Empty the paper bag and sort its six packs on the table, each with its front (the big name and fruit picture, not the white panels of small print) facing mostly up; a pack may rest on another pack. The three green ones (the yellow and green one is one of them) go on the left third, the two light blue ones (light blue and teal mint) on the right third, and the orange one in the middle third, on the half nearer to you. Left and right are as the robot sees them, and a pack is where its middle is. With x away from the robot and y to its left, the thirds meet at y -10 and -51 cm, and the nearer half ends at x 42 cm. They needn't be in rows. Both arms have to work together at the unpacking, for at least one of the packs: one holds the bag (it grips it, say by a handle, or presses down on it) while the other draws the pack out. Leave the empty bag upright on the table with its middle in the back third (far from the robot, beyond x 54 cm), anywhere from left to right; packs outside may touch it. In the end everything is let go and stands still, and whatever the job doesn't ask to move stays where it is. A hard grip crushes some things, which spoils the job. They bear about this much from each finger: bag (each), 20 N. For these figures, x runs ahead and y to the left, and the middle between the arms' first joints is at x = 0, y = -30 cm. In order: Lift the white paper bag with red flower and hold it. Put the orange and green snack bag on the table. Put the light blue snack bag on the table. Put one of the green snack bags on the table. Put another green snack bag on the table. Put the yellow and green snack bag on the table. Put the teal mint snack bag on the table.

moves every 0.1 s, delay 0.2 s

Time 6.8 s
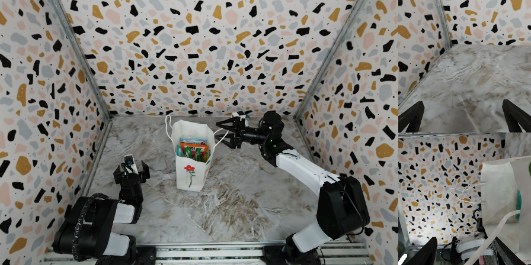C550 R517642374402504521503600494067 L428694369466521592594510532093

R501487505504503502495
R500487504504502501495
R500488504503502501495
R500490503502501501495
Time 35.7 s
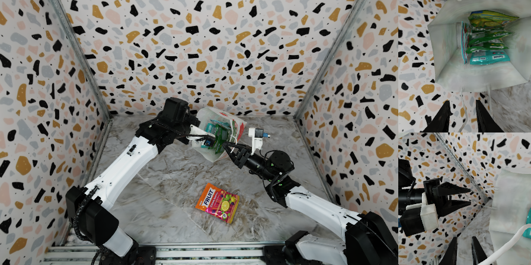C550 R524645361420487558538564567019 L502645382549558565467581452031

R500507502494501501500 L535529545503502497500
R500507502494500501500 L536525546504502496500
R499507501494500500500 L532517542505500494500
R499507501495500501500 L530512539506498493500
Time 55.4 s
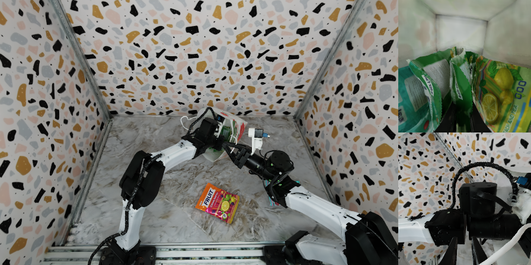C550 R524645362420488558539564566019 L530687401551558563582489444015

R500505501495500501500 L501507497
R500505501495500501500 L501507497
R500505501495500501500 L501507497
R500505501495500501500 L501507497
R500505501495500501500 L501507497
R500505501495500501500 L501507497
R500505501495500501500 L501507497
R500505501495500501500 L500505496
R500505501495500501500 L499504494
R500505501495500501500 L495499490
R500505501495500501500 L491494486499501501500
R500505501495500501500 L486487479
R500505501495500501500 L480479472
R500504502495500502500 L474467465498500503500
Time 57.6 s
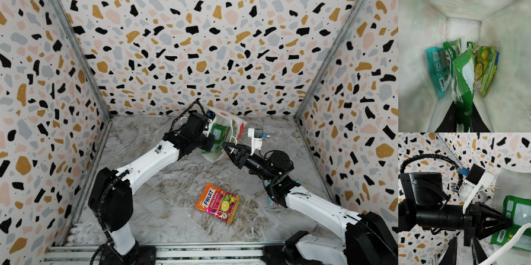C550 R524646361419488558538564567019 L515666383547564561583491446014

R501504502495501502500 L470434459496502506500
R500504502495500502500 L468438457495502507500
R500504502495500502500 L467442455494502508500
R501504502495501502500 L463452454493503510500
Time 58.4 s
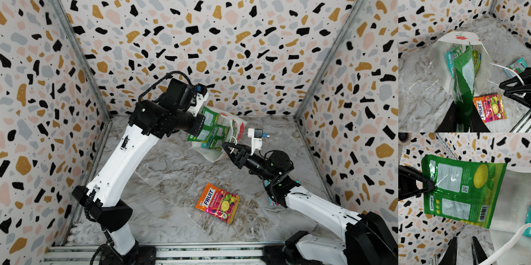C550 R524646361419488558538564567019 L502627368543569558583495444014

R501504502495501502500 L426538451498519527500
R501504502495501502500 L435530467504520523500
R501504502495501502500 L443530483507520521500
R500504502495500502500 L452533508510518519500
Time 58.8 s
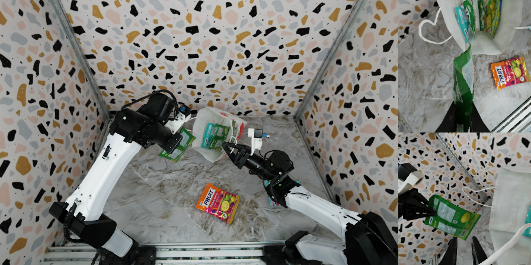C550 R524646361419488558538564567019 L479642358527584547576512436014

R500504502495500502500 L460534529513517518500
R501504502495501502500 L466532547517515516500
R501504502495501502500 L469529557520514515500
R501504502495501502500 L470527564522513515500
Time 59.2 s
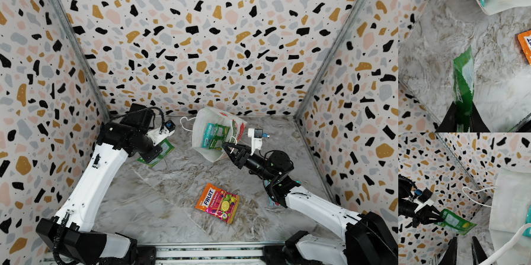C550 R524646361419488558538564567019 L461656361515587547564528429014

R501504502495501502500 L470528568522512516500
R501504502495501502500 L469527570523511516500
R501504502495501502500 L468525570524511516500
R501504502495501502500 L468522571524510516500
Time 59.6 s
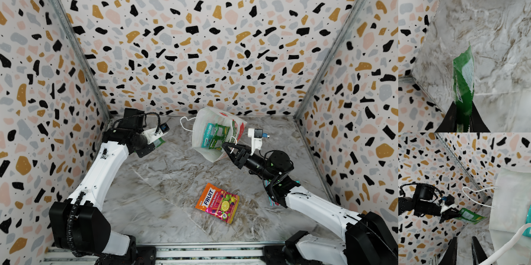C550 R524646361419488558538564567019 L449671379508582557553545428014

R501504502495501502500 L469520572525510517500
R500504502495500502500 L473519573526510517500
R500504502495500502500 L476519572528510518500
R501504502495501502500 L482518573530511520500
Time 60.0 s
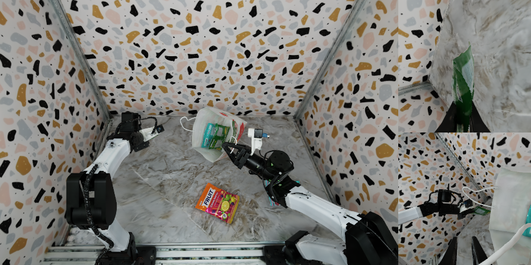C550 R524646361419488558538564567019 L437686400501573568540562433014

R501504502495501502500 L488516574533511522500
R501504502495501502500 L493513572534511522500
R501504502495501502500 L495507570535510522500
R501504502495501502500 L497504550527507516500
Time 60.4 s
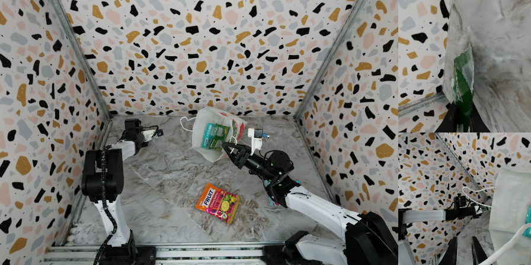C550 R524646361419488558538564567019 L431704421497559581521580443014

R501504502495501502500 L498504530519504511500
R500504502495501502500 L501499511511503506500
R501504502495501502500 L502499504506502504500
R501504502495500502500 L502496502503501502500
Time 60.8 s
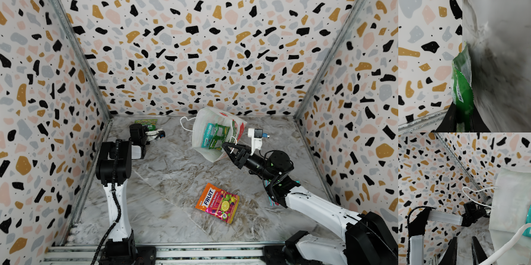C550 R524646361419488558538564567019 L429712436495537593505593463015

R500504501495500502500 L502496500
R500504502495500502500 L502495500
R501504502495501502500 L502496500
R501504502495501502500 L502495500
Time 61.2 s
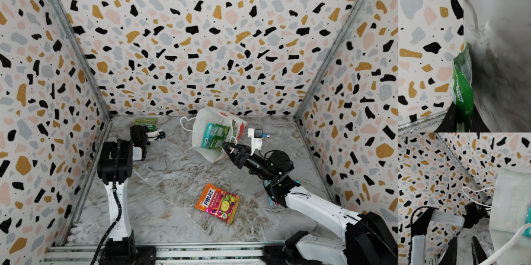C550 R524646361419488558538564567019 L429712437495534594503594466014

R501504502495501502500 L502495500
R501504502495501502500 L502495500
R501504502495501502500 L502496500
R501504502495501502500 L502496500
R501504502495501502500 L502496500
R501504502495501502500 L501496499
R500504502495501502500 L500496499
R500504502495500502500 L500496499
R500504502495500502500 L501496499
R500504502495500502500 L501496500
R501504502495501502500 L500496499
R501504502495501502500 L500496499
R501504502495501502500 L500497499
R501504502495501502500 L500497500
R501504502495501502500 L500497500
R501504502495501502500 L501498500
R501504502495501502500
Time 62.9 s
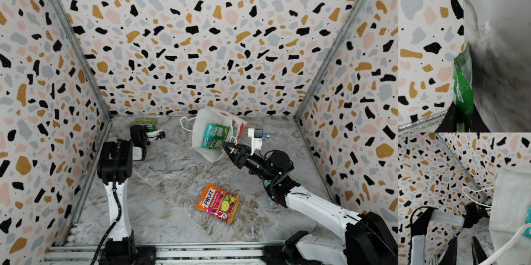C550 R524646361419488558538564567019 L429712437495534594502594466014

R501504502495501502500
R501504502495501502500
R500504502495501502500 L500499500501500500528
R500504502495500502500 L500499500501500500528
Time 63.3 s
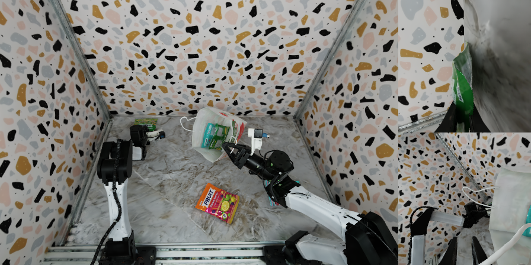C550 R524646361419488558538564567019 L429712437495534594502594466014

R500504502495500502500 L500499500500500500517
R500504502495500502500
R501504502495501502500
R501504502495501502500
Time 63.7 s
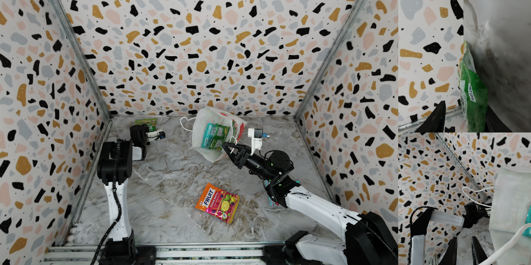C550 R524646361419488558538564567019 L429712437495534594502594466041

R501504502495501502500 L500499490
R501504502495501502500 L501499481
R501504502495501502500 L502497463
R501504502495501502500 L502493453
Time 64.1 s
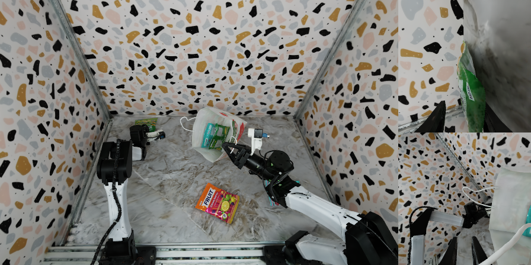C550 R524646361419488558538564567019 L429712435495535594502594465041

R501504502495501502500 L514481448499502495500
R501504502495501502500 L526472449495503490500
R501504502495501502500 L541464451489505482500
R500504502495500502500 L553468448482506477500
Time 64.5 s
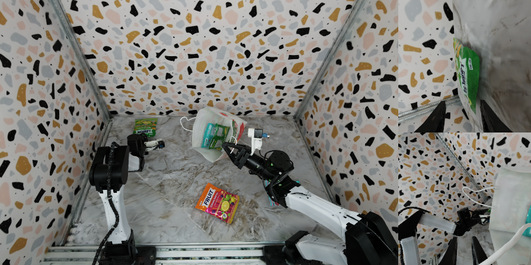C550 R524646361419488558538564567019 L431709418496538593503593462041

R500504502495500502500 L557482441476507475500
R501504502495501502500 L556497435470507475500
R501504502495501502500 L554509430469506477500
R501504502495501502500 L554512429469506479500
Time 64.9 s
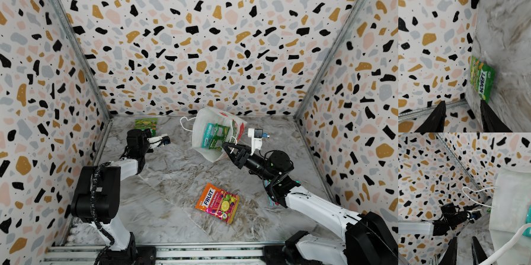C550 R524646361419488558538564567019 L446686405509538592516590460041

R501504502495501502500 L555508433470503477500
R501504502495501502500 L554502439471500476500
R501504502495501502500 L556492451470495470500
R501504502495501502500 L557479464470490466500
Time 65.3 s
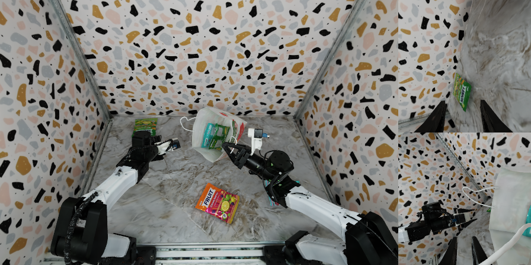C550 R524646361419488558538564567019 L464677386526549583530578445041

R500504502495501502500 L558467477469484461500
R500504502495500502500 L558464482467480458500
R500504502495500502500 L552471486467479460500
R500504502495500502500 L547481489467479464500
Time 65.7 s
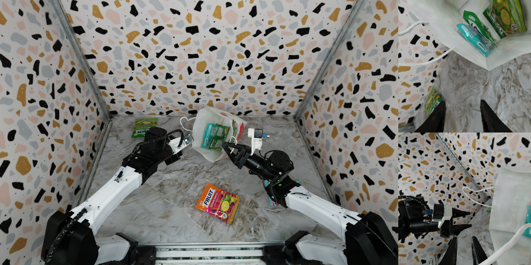C550 R524646361419488558538564567019 L485663375542552574554551433041

R501504502495501502500 L533497493471482474500
R501504502495501502500 L523504497476486481500
R501504502495501502500 L511511500483490490500
R501504502495501502500 L505514503487493496500
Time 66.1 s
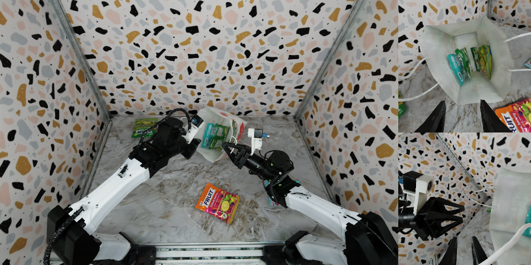C550 R524646361419488558538564567019 L501650370552551569575512435041

R501504502495501502500 L503515504491496500500
R501504502495501502500 L503514505493497502500
R501504502495501502500 L503514504494498502500
R501504502495501502500 L503513505495498503500
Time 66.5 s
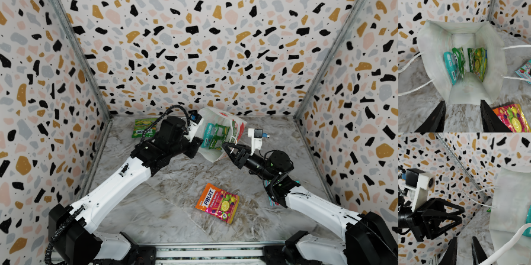C550 R524646361419488558538564567019 L502650370552552568579500439041

R501504502495501502500 L503512503496499502500
R501504502495501502500 L502507501497499502500
R500504502495500502500
R500504502495500502500
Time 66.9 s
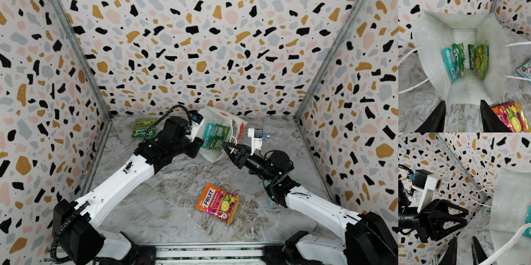C550 R524646361419488558538564567019 L503653371550556566580499440041

R501504502495501502500
R501504502495501502500
R501504502495501502500
R501504502495501502500 L505507506501498503500
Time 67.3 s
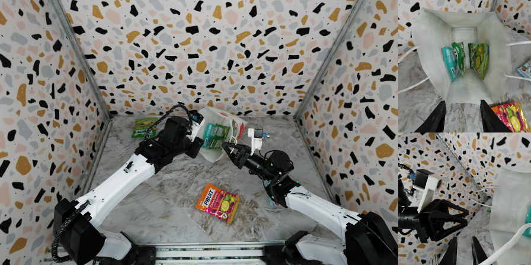C550 R524646361419488558538564567019 L503653371549557566580499441041

R501504502495501502500 L510514511502495506500
R501504502495501502500 L521527522503489511500
R501504502495501502500 L526534531506484514500
R500504502495501502500 L526534538508482514500
R501504502495500502500 L519531541509481512500
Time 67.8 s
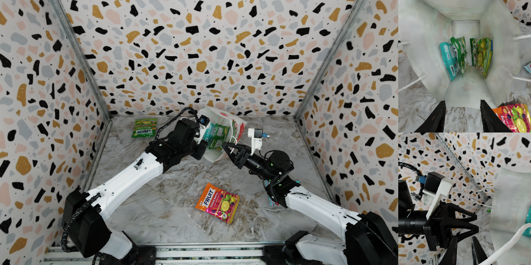C550 R524646361419488558538564567019 L508660373542562567582506443041

R500504502495500502500 L510522542509484507500
R500504502495500502500 L505515541509487503500
R501504502495501502500 L502513539508492500500
R501504502495501502500 L503514538507495498500
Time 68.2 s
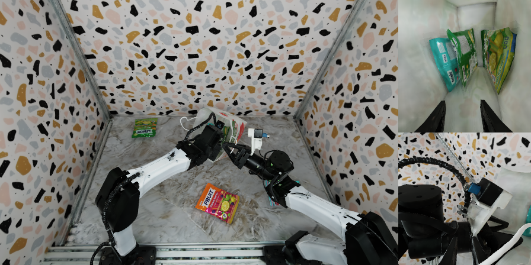C550 R524646361419488558538564567019 L516675383523564573587521455041

R501504502495501502500 L503513535506497498500
R501504502495501502500 L504512531505498498500
R501504502495501502500 L508509525505499498500
R501504502495501502500 L509507521504500498500
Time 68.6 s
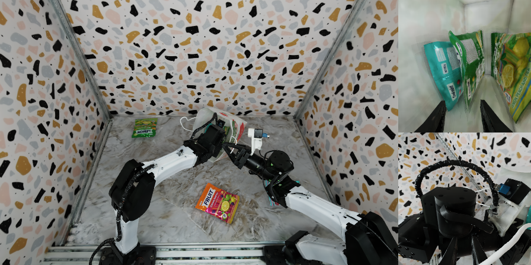C550 R524646361419488558538564567019 L518682392519562576589522460041

R501504502495501502500 L509507520504500499500
R501504502495501502500 L508509520503500499500
R501504502495501502500 L511508518502504496495
R500504502495501502500 L514507516501509492495
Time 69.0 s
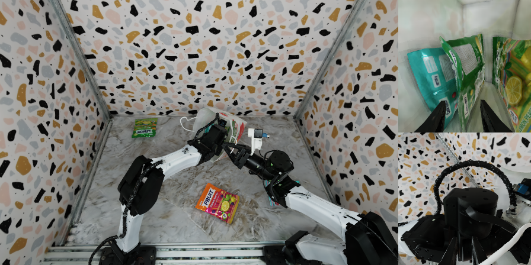C550 R524646361419488558538564567019 L521686397519561577589522461041

R500504502495500502500 L515504512500511491494
R500504502495500502500 L516500510501511490494
R500504502495500502500 L513499506501509493494
R501504502495501502500 L509499504501507495500
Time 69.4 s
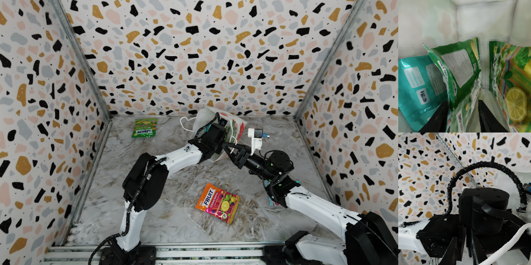C550 R524646361419488558538564567019 L524689401526560575588516456035

R501504502495501502500 L506499503501505497494
R501504502495501502500 L504500503501504498495
R501504502495501502500 L503500504502503499494
R501504502495501502500 L502501504502502499494
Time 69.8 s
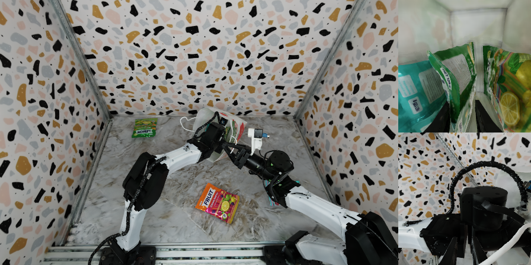C550 R524646361419488558538564567019 L526689402532559574587512453028

R501504502495501502500 L501501503501502500494
R501504502495501502500 L500502502501501500494
R501504502495501502500 L500502500500501500494
R501504502495501502500 L500502500500500500494
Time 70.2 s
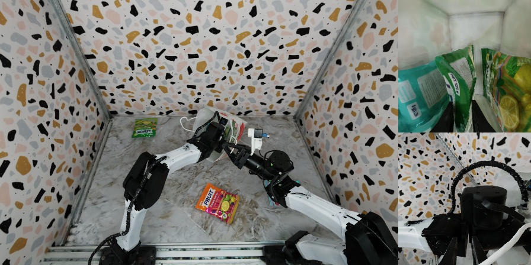C550 R524646361419488558538564567019 L527689403534558574586512451020

R501504502495501502500 L500503499499500501495
R500504502495500502500 L499503499
R500504502495500502500 L500503499
R501504502495501502500 L499503499
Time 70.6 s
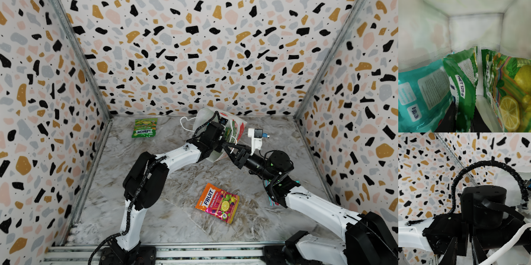C550 R524646361419488558538564567019 L527688403534557574586512451015

R501504502495501502500 L499502499
R501504502495501502500 L499502499
R501504502495501502500 L499502499
R501504502495501502500 L500502499
R501504502495501502500 L499502499
R501504502495501502500 L500502499
R501504502495501502500 L500502499
R500504502495500502500 L500502499
R500504502495500502500 L499502499
R501504502495501502500 L499502499
R501504502495501502500 L500502499
R501504502495501502500 L500502499
R501504502495501502500
R501504502495501502500
R501504502495501502500
R501504502495501502500
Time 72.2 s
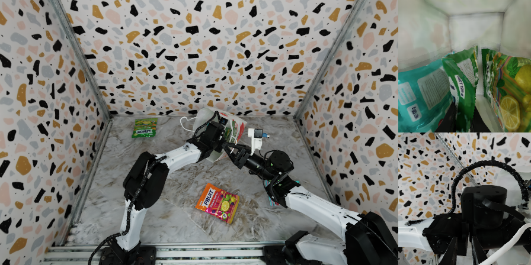C550 R524646361419488558538564567019 L527689403534558574586512451015

R501504502495501502500
R500504502495500502500
R500504502495500502500
R501504502495501502500 L498500498
R501504502495501502500 L497498497
R501504502495501502500 L494493492
R501504502495501502500 L491488487500501499500
R501504502495501502500 L486480479
R501504502495501502500 L481472473499501499500
R501504502495501502500 L478460467499502499500
R501503502495501502500 L474454462498502499500
R501503502495501502500 L472448458497503499500
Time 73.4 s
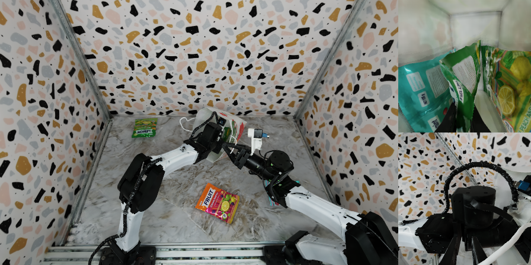C550 R524646361419488557538564567019 L524686399534558574586512450015

R501503502495501502500 L471444455496503499500
R501504502495501502500 L472441457495503500500
R501503502495501502500 L473438459496502500500
R501503502495501502500 L474434464496501500500
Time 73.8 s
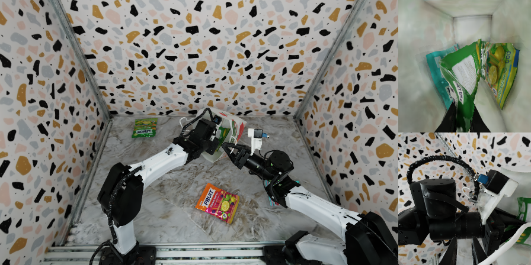C550 R524646361419488557538564567019 L516673388536562569584510447014

R501503502495501502500 L475430466497500500500
R501503502495501502500 L475426467498500500500
R501503502495501502500 L475424467498500499500
R501503502495501502500 L474424466498500499500
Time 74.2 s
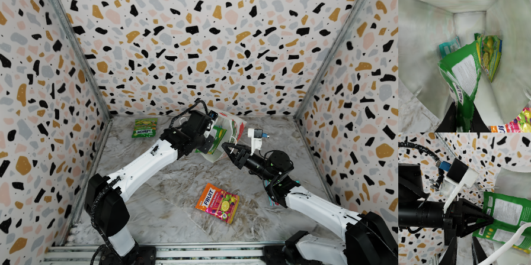C550 R524646361419489557538564567019 L510659378534570563583510445014

R501503502495501502500 L473427465498499499500
R501503502495501502500 L468445464497500502500
R501503502495501502500 L464467463496501505500
R501503502495501502500 L451503461496504511500
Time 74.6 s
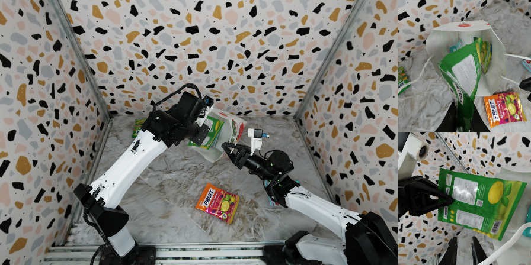C550 R524646361419488558538564567019 L503636370534571562582509444014

R501503502495501502500 L439521458499507514500
R501503502495501502500 L429525465505508515500
R501503502495501502500 L431517476511509514500
R501503502495501502500 L439517500517509516500
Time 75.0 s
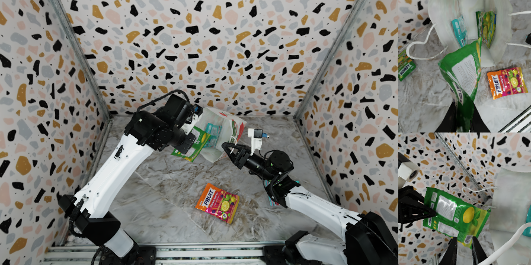C550 R524646361419489558538564567019 L488641357525582552579514440014

R501503502495501502500 L446522521520509519500
R501503502495501502500 L449526540523508523500
R501503502495501502500 L448524553527507525500
R501503502495501502500 L446519559530506527500
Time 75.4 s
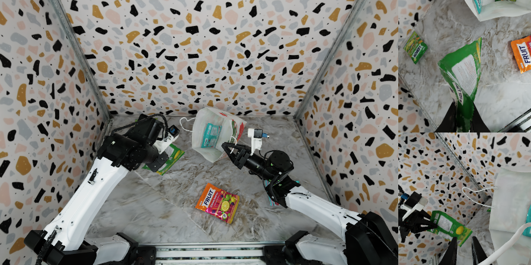C550 R524646361419489558538564567019 L465655352512584552571529436014

R501503502495501502500 L444514561533506528500
R501503502495501502500 L442509560534505528500
R501503502495501502500 L441506558535505528500
R501504502495501502500 L438502554534504526500
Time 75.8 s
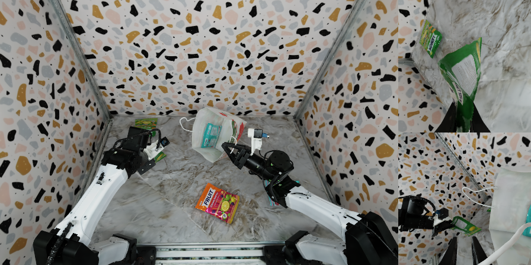C550 R524646361419489558538564567019 L447674363494580560557552436014

R501503502495501502500 L437501551534504526500
R501503502495501502500 L435501546532503525500
R501503502495501502500 L435501540531504524500
R501503502495501502500 L434498536531504522500
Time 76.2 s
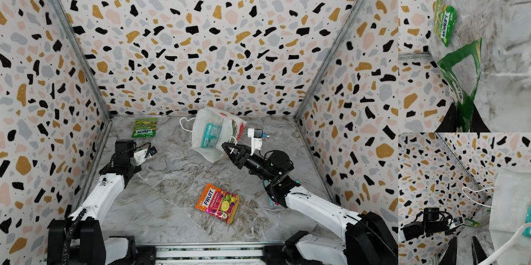C550 R524646361419489558538564567019 L426691373478568570541572444014

R501503502495501502500 L433495533532504522500
R501503502495501502500 L436502526528504521500
R501503502495501502500 L441509518524504520500
R501503502495501502500 L462512511518504516500
